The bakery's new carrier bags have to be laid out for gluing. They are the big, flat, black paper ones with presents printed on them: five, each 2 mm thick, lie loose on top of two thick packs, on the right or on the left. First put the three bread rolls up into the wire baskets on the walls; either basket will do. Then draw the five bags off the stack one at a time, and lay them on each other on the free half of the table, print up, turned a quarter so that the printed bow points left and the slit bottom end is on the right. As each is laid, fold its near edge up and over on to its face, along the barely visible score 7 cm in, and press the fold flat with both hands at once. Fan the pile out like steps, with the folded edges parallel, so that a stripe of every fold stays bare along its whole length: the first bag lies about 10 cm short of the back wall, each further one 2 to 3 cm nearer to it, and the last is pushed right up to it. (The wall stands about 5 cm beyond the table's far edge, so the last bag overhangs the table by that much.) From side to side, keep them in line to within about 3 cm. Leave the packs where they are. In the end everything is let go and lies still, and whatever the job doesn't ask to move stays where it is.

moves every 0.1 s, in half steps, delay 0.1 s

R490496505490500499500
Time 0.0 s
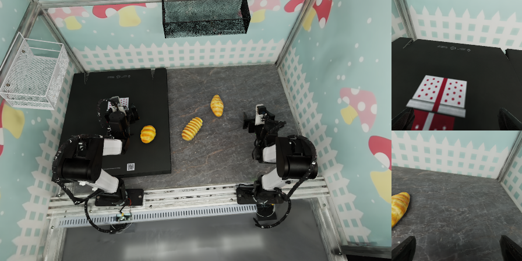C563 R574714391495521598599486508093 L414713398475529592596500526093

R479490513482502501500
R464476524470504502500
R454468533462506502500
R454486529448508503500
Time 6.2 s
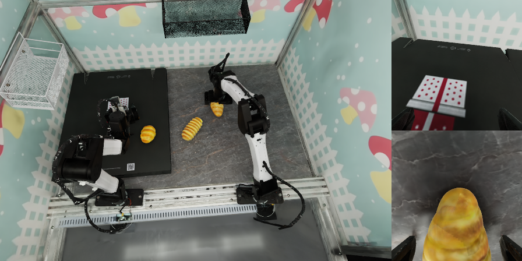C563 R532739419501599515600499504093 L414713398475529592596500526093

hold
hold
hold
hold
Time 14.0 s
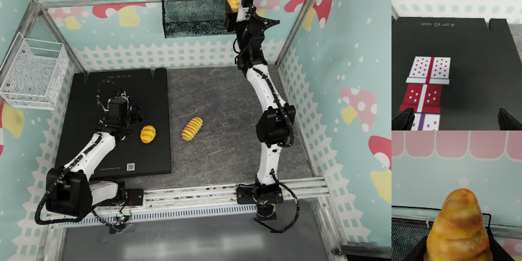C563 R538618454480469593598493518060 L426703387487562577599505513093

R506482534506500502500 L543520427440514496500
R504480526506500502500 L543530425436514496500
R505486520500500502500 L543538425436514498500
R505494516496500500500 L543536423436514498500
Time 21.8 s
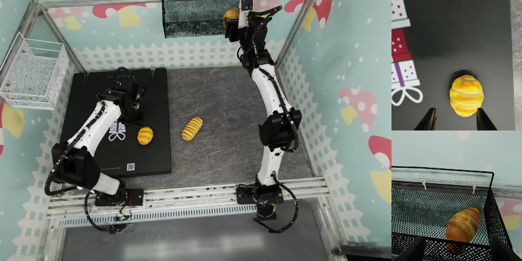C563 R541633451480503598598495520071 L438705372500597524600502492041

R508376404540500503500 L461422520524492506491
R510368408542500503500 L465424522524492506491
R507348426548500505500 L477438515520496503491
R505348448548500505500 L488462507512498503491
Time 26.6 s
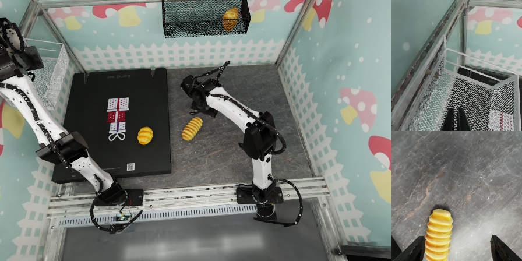C563 R516706388518592535590498457071 L358636398466556576593509535000

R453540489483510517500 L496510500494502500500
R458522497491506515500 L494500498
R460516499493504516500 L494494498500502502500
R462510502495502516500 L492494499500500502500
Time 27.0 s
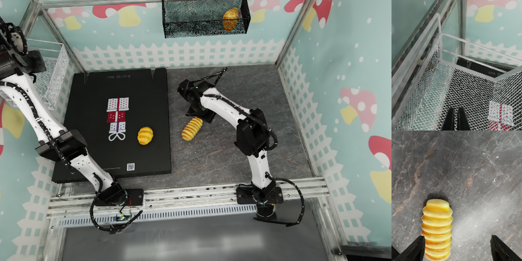C563 R512715384518596522587495450071 L358641397469562572594508533000

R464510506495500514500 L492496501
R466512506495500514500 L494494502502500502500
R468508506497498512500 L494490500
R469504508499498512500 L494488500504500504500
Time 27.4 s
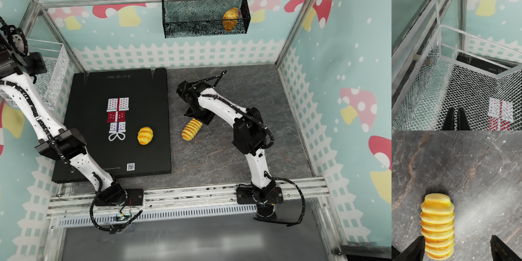C563 R510719382516598515585494448071 L358644397471565570594507533000

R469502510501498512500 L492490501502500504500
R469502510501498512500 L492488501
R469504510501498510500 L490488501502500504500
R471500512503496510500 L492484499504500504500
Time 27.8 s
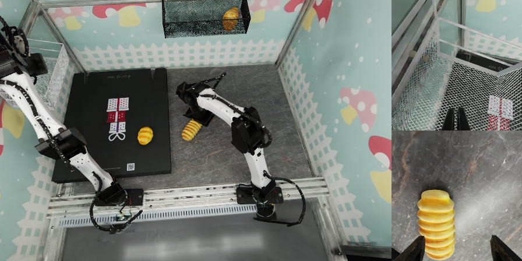C563 R509721381515598511584493446071 L358646397472567568594507532000

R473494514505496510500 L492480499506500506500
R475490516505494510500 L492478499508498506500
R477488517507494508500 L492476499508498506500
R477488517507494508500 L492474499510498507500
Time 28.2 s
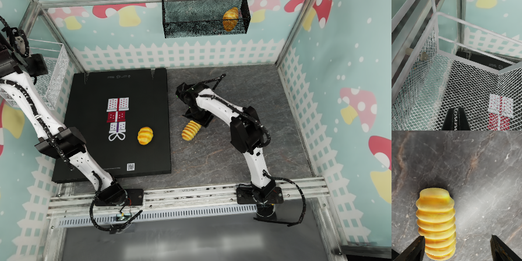C563 R508722381514599509583493445071 L358647397472569567595507532000

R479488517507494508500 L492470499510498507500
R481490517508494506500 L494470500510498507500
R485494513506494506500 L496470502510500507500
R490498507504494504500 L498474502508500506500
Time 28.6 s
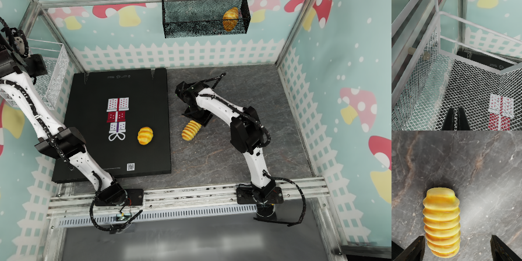C563 R507721382512599511584496445071 L357647397472568567594507532000

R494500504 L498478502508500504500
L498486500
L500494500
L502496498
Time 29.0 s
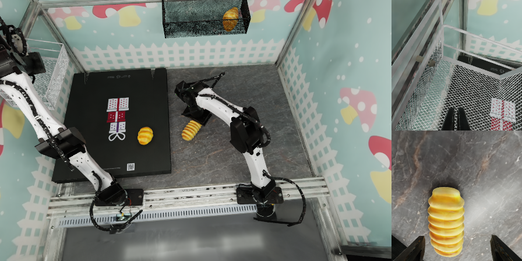C563 R506721383510599512585498447071 L356644398470565570594509533000

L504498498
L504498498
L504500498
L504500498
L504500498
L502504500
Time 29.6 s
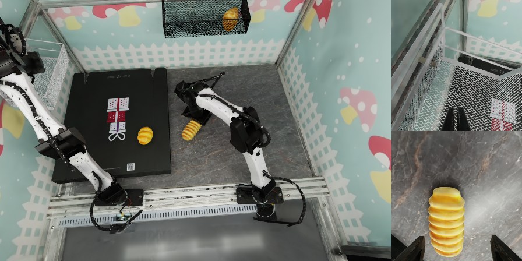C563 R506721383510599512585498448071 L357643397469564570594509533000

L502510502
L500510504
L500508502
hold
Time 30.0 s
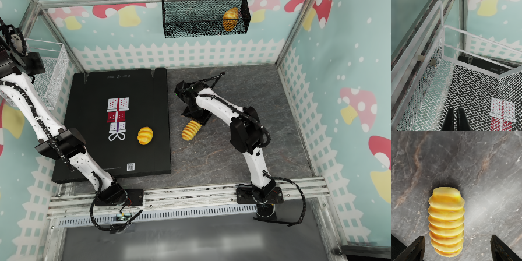C563 R506721383510599512585498448071 L357643397470565570594509533000

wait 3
L500484502506500504540
L498464502514500507540
L508442503523500511540
L516422499531500514533
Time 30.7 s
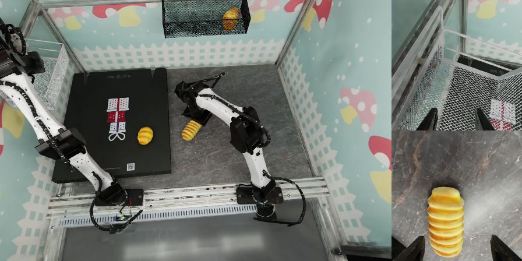C563 R506721383510599512585497448071 L357642398470563571594509532043

L546428495527500512525
L568438496523498509509
L564462500514498507500
L562478500508496504500
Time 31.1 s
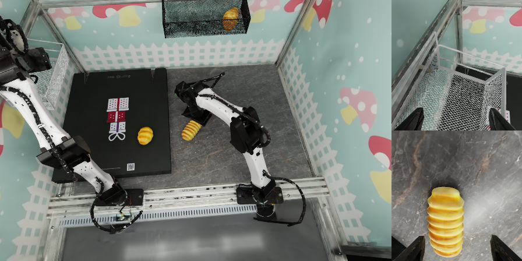C563 R506721383510599512585497448071 L365634396468554578594510532072

L556486498504492502500
L568496494502492500500
L554494495502492502500
L551498485500490502500
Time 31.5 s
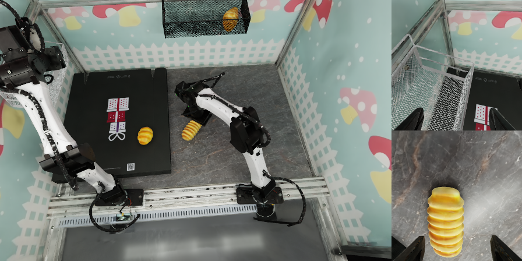C563 R506721383510599512585497448071 L378632396470552580595509529072

L551506483498490502500
L565518480494492500500
L549516485494492500500
L537528480490492499500
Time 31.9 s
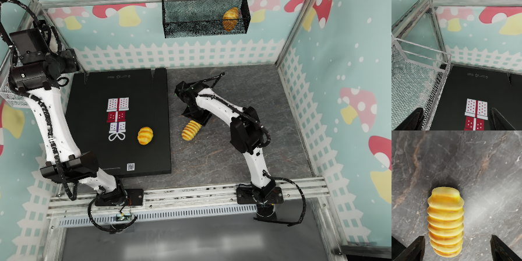C563 R506721383510599512585497448071 L389633394472553580596510528072

L532550474484492497500
L540572466476496496500
L534558474480498497500
L530558470480498497500
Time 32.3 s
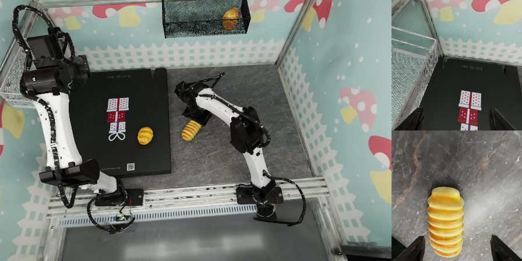C563 R506721383510599512585497448071 L397639391473559577596510526072

L530566468478498497500
L540582462472500496500
L530566470476498498500
L528566468476498498500
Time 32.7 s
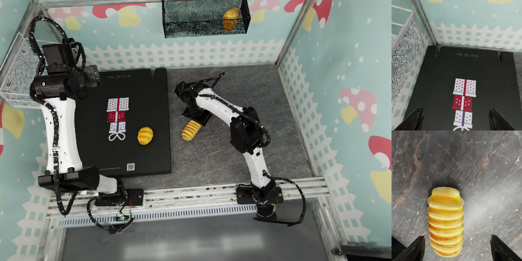C563 R506721383510599512585497448071 L404649387478567571597509521072

L528570466474498498500
L537582458470500496500
L528566466476500498500
L528568464476500498500
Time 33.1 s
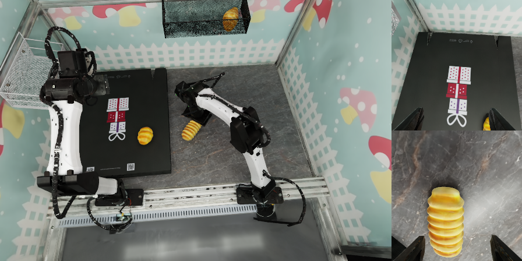C563 R506721383510599512585497448071 L410657384482573566598509518072

L530572462474500498500
L539582458470502498500
L526566464474500498500
L526568464474500498500
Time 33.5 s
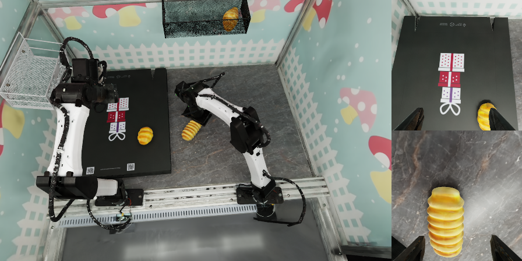C563 R506721383510599512585497448071 L416667380486580559599508513072

L529572460474500498500
L541584454470502498500
L530568462474500498500
L530566462474500498500
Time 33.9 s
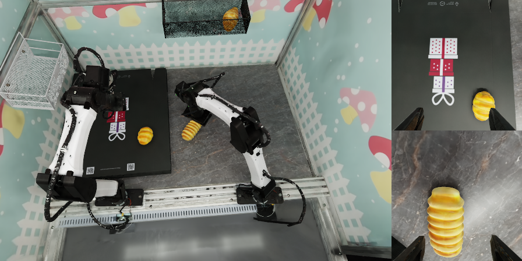C563 R506721383510599512585497448071 L422677376490586550599506509072

L533570460474502498500
L541584454468504498500
L530568462474502498500
L530564464474502498500
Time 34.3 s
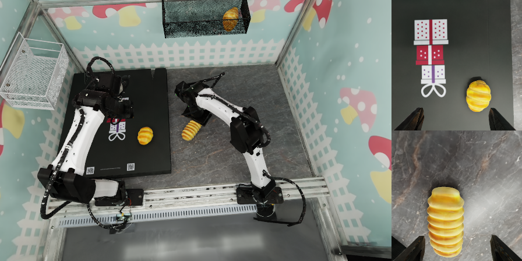C563 R506721383510599512585497448071 L428686372493591542600505505072

L534572462472502498500
L541584458470504498500
L532574464472504498500
L528566470474502498500
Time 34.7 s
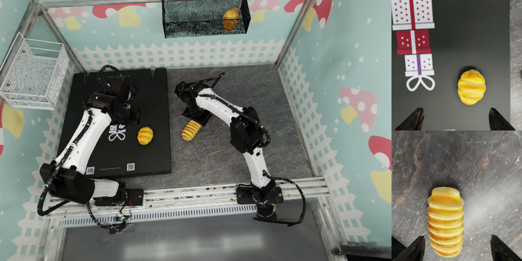C563 R506721383510599512585497448071 L434695367497594533600503502072

L524556473478502501500
L522554473478502501500
L518552471478502503500
L512546475480500503500
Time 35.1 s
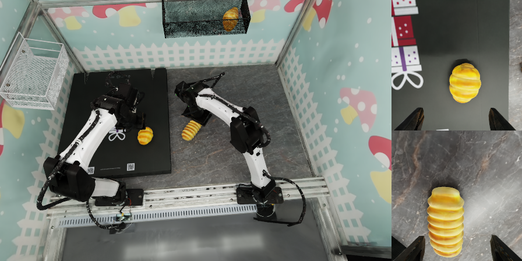C563 R506721383510599512585497448071 L438701365500596527600500499072

L510540475482500503500
L508538474482500505500
L506536474484500505500
L506538474482500505500
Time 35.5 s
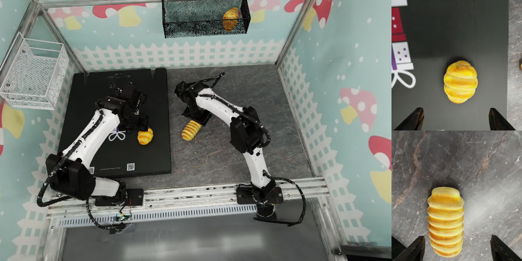C563 R506721383510599512585497448071 L441704364502597524600499498072

L504538472482500505500
L502534474482500507500
L500530476484500507500
L495526478486500507500
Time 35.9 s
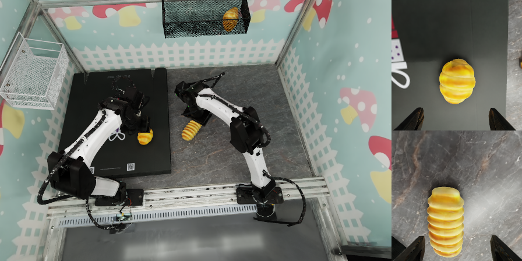C563 R506721383510599512585497448071 L442706364502597522600498498072

L493524478486498507500
L494522476486498507500
L493522478486498507500
L493520478488500507500
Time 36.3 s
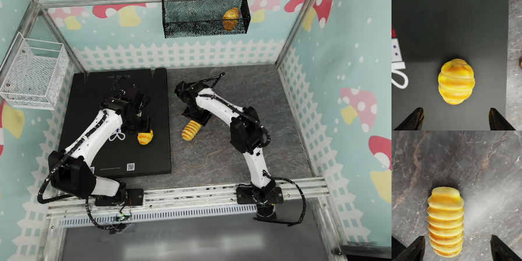C563 R506721383510599512585497448071 L442707363502598522600498498072

L491514479490500505500
L493506486492500503500
L495502492
hold
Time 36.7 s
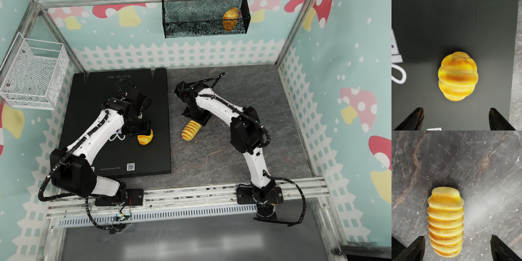C563 R506721383510599512585497448071 L442709361501599516600500498072

hold
L500496504
L500496504
L500496504
L500496506
L500496504
L500496504
L502496504
L502496504
L501512510502504500517
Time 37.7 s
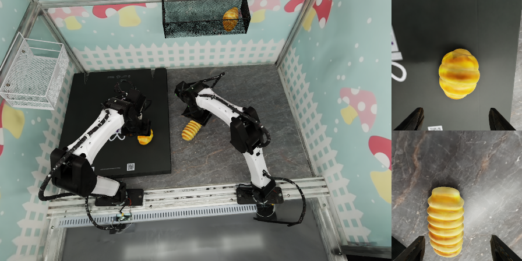C563 R506721383510599512585497448071 L442710360500599515600500498072

L503526514502506500517
L505548520502508500510
L505562518502510500500
L503558512502510500500
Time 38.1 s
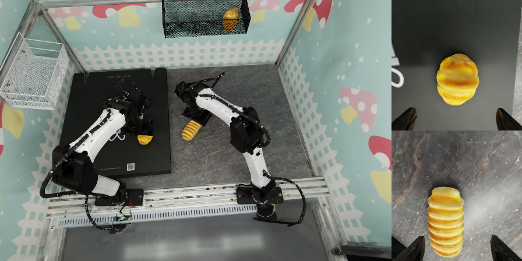C563 R506721383510599512585497448071 L442713362500599515600500496089

L503548512502508500500
L505540514504506498500
L503540512
L502534506
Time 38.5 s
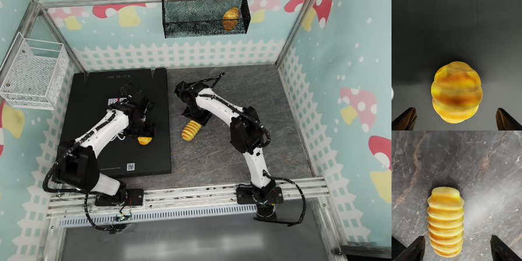C563 R506721383510599512585497448071 L443719363500599516600501494089

L500528504
L500526504
L500530502
L500534500
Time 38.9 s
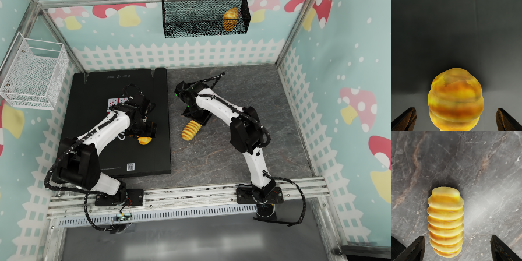C563 R506721383510599512585497448071 L443722365501599517600501493089

L500534500
L500530498
L498522498
L498516496
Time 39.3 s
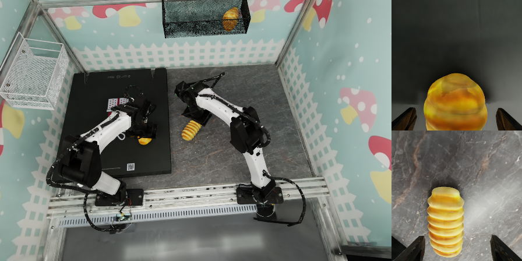C563 R506721383510599512585497448071 L443725365500599516600501493089

L498514496
L498514494
L498514494
L498512494
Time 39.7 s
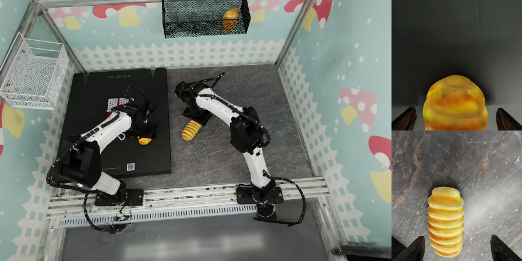C563 R506721383510599512585497448071 L443726365500599517600501493089

L498508496
L500504500
hold
hold
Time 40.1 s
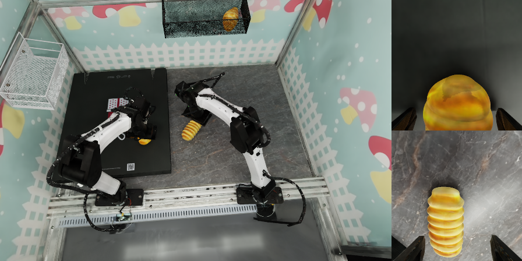C563 R506721383510599512585497448071 L443727365500599516600501492089

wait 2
L500500498500500500494
L500500498500500500494
L500500498500500500489
L500500500500500500489
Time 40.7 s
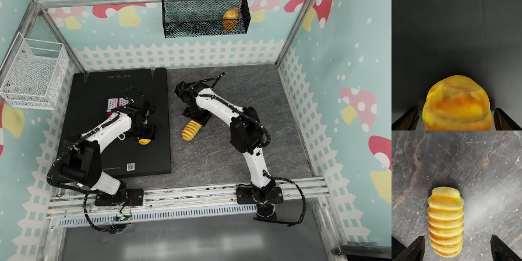C563 R506721383510599512585497448071 L443727365500599516600501492082

L500500500500500500489
L500500500500500500489
L500500500500500500489
L500500500500500500489
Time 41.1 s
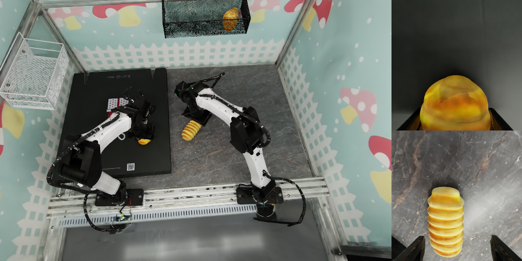C563 R506721383510599512585497448071 L443727365501599516600501492065

L500500500500500500489
L500500500500500500489
L500500500500500500494
L500500500500500500494
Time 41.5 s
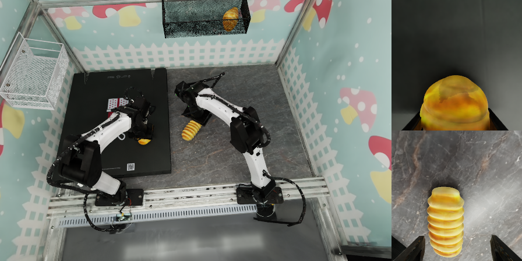C563 R506721383510599512585497448071 L443727365501599516600501492060

L500500500500500500494
L500500500500500500504
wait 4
L494476502
L490454505
L479418511
L477384519
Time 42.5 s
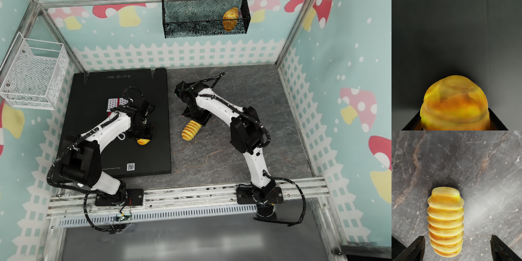C563 R506721383510599512585497448071 L441725365500599515600501493060

L483404513
L490438497
L495474482
L497484484
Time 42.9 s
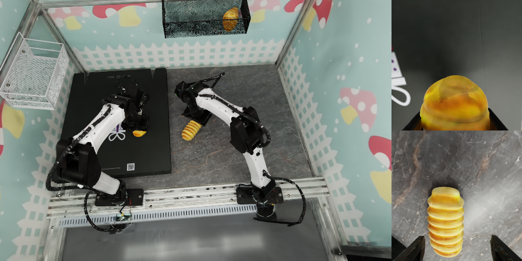C563 R506721383510599512585497448071 L439714368500599517600501493060

L498482494
L500482498
L502482500
L502482504
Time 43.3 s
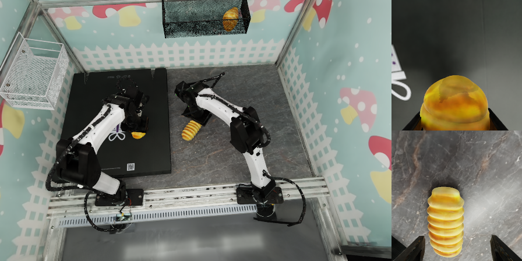C563 R506721383510599512585497448071 L439714366500599514600501492060

L502486506
L502494504
hold
hold
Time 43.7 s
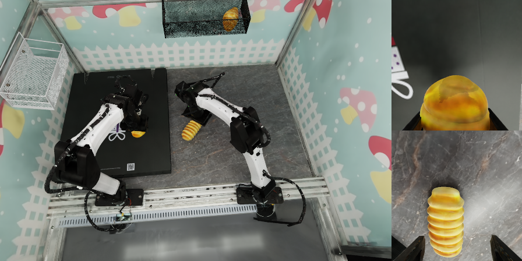C563 R506721383510599512585497448071 L439712367501599516600501492060

hold
L488478507508496503500
L475454514514494503500
L454416527526492506500
L440390534536490508500
L430380536539488513500
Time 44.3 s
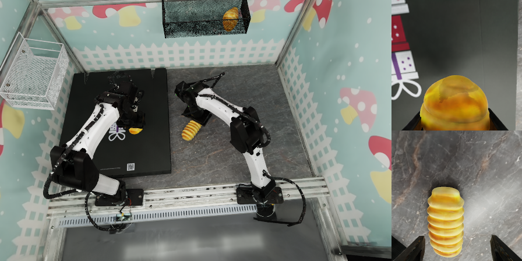C563 R506721383510599512585497448071 L436704370501597524600500496060

L428382534537488514500
L426386533535488514500
L426388535535488514500
L428386535535488516500
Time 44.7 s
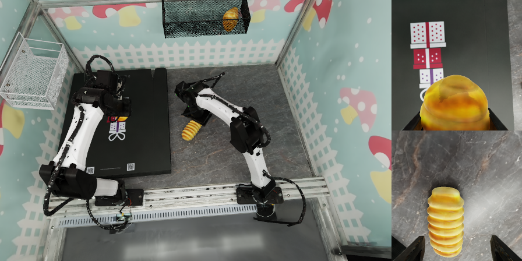C563 R506721383510599512585497448071 L425684375495590544600503503060

L429380538537490516500
L429378540539490515500
L427378541539488515500
L429380544539488515500
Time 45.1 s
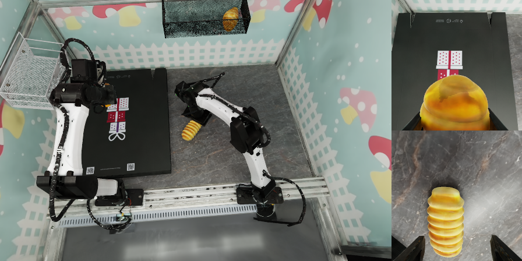C563 R506721383510599512585497448071 L414665380488579560599507511060

L431378550541488515500
L430382556539488515500
L430378560541488513500
L428374564545490513500
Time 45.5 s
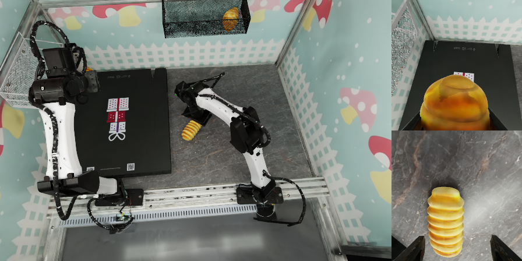C563 R506721383510599512585497448071 L403646384478566572597510521060

L424372563547490513500
L422394559539494511500
L420416555534498508500
L429440550526500508500
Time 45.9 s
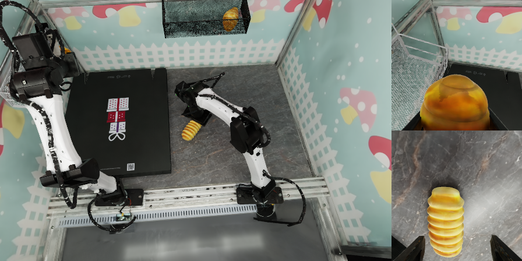C563 R506721383510599512585497448071 L390630389469552580595510530060

L427460545520504505500
L425468543518506507500
L429472540516508507500
L427478539514508507500
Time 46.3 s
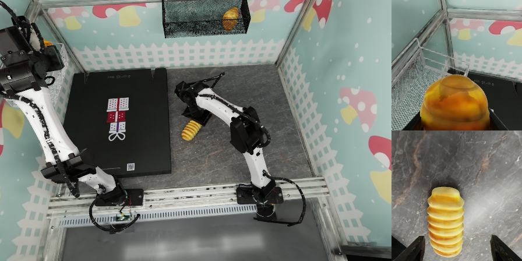C563 R506721383510599512585497448071 L377627392467548581594508533060

L425478539514510507500
L432482536514508507500
L440502532506508504500
L448518531498510502500
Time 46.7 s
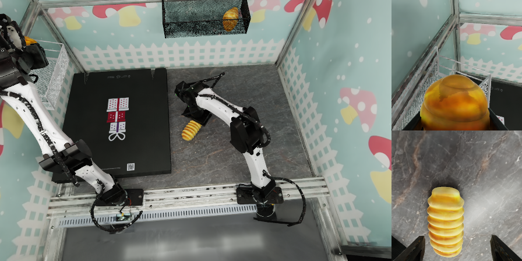C563 R506721383510599512585497448071 L365627394467547582594508534060

L460534528490510499500
L471550522484508495500
L487548517484506495500
L491542515486506495500
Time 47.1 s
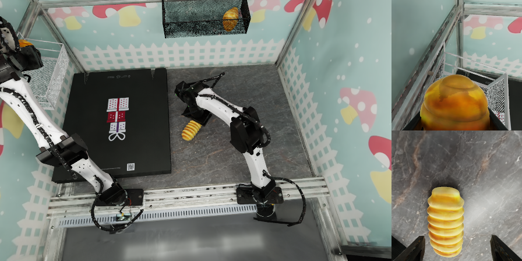C563 R506721383510599512585497448071 L359632395470553579595508531060

L491536513488504497500
L489534513490504497500
L487528513492502499500
L485526515494502500500
